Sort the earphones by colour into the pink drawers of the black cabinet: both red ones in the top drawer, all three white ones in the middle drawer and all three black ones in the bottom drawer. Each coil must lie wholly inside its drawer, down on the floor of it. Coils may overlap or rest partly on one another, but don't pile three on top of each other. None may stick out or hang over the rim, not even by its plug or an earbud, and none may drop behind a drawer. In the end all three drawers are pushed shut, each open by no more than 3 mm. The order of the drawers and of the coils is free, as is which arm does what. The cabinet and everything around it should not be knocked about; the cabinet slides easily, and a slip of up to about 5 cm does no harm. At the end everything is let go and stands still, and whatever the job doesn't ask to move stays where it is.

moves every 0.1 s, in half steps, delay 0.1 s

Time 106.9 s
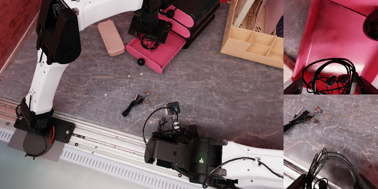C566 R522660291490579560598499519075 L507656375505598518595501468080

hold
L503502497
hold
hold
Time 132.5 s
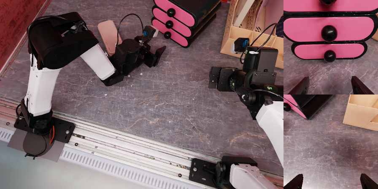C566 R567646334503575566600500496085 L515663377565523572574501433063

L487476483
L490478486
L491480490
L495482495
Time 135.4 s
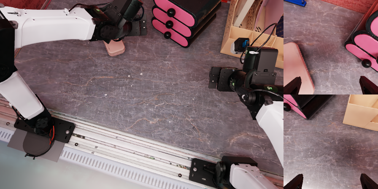C566 R567646334503575566600500496085 L488645386517571568598481495089

L427560499441464519500
L427558498440464517500
L428554495440466517500
L428552493440466515500
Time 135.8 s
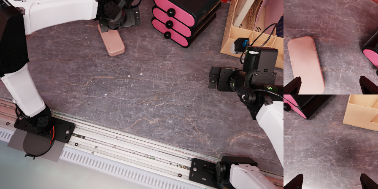C566 R567646334503575566600500496085 L480649390503585553598486516089

L444546484452476513500
L449548479454476513500
L454548477454476513500
L462544484460478511500
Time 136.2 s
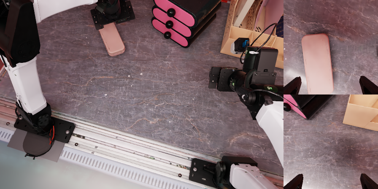C566 R567646334503575566600500496085 L474652392495592538595492530089

L464546483468484511500
L468546476474490509500
L477544477479494508500
L478546481481496507500
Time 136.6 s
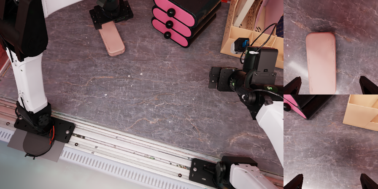C566 R567646334503575566600500496085 L472654393493595532593495535089

L477552484482496509500
L477556484482496509500
L480552487484496509500
L482544486485496506500
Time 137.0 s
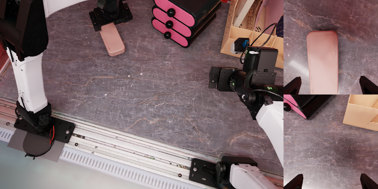C566 R567646334503575566600500496085 L471657392492595530593496536089

L482538486485496506500
L482534486485496506500
L482532486486498508500
L481532484486498508500
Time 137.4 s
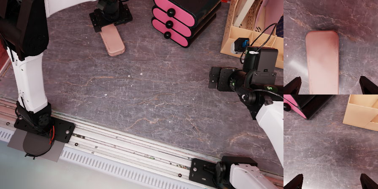C566 R567646334503575566600500496085 L471658392492595530593496536089

L484530486485498506500
L488520487489498505500
L493510490493500504500
L496502493
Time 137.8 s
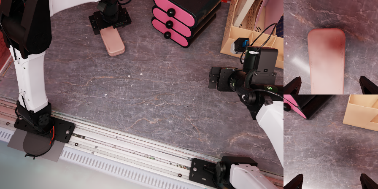C566 R567646334503575566600500496085 L469662391489596524593501537089

hold
hold
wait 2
L499510498491500496500
L498524494481500491500
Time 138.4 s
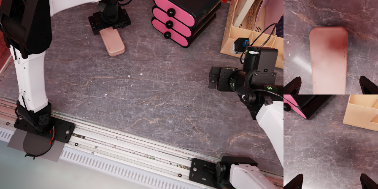C566 R567646334503575566600500496085 L469662390489597523593501537089

L496538495474498489500
L499546498472500487500
L504542501480502489500
L508538500489504491500
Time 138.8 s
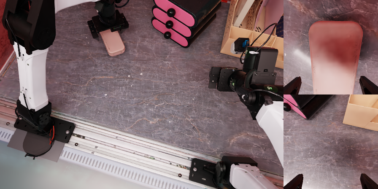C566 R567646334503575566600500496085 L467670389493599509592503540089

L511528501498504494500
L509528504
L506526507
L508522508
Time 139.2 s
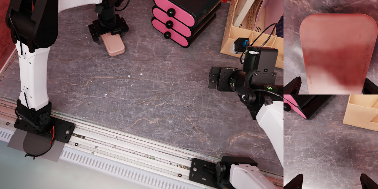C566 R567646334503575566600500496085 L467674388494600508592502539089

L508516508501502498469
L506510507501502498469
L505508505501502498482
L505508505499502498488
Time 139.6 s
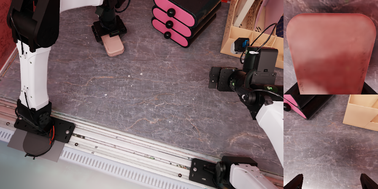C566 R567646334503575566600500496085 L467675389495600508592502539071

L505494505499502498488
L505478505499502498488
L509472510502490499490
L513464515502478499490
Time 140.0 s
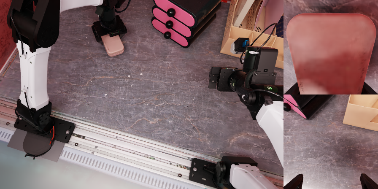C566 R567646334503575566600500496085 L468674389495600507592502539071

L521468523502464499490
L526476528502452499490
L531486529501446502490
L534492526499442502490
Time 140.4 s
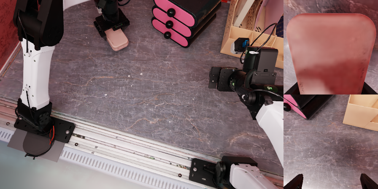C566 R567646334503575566600500496085 L471671394495600507583500556071

L534496524499440502490
L529500521499440504490
L520504513499448504490
L515508508499458504490
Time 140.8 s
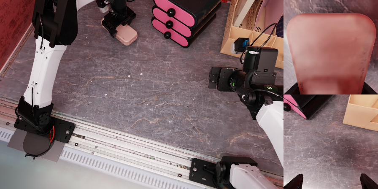C566 R567646334503575566600500496085 L477673400494600506565500576071

L507510502500472506490
L503510503500484506490
L502508501501492504490
L499512498
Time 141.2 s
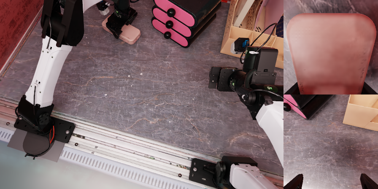C566 R567646334503575566600500496085 L478675400492600505556501583071

L501512498
L501512498
L501512498499498502520
L501512498499498502520
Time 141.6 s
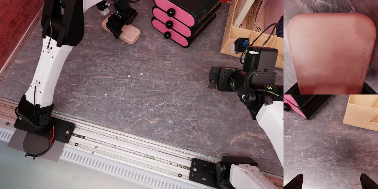C566 R567646334503575566600500496085 L478675400492600505556501583074

L501512496499498502515
L501512498
L501488498502498501500
L499466498
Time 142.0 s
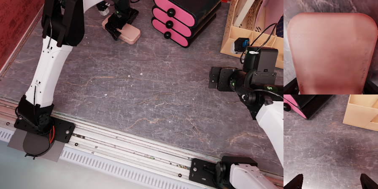C566 R567646334503575566600500496085 L478675400492600505555501583089

L499440498512500497500
L498416501520500490500
L495398495531500485500
L495376497542500478500
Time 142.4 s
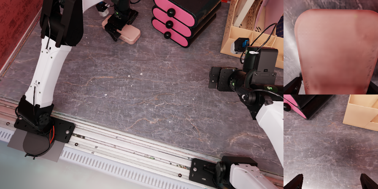C566 R567646334503575566600500496085 L477673397492600505555500584089

L493372491544500478500
L492380486542500480500
L496412495531500485500
L502440506522500490500
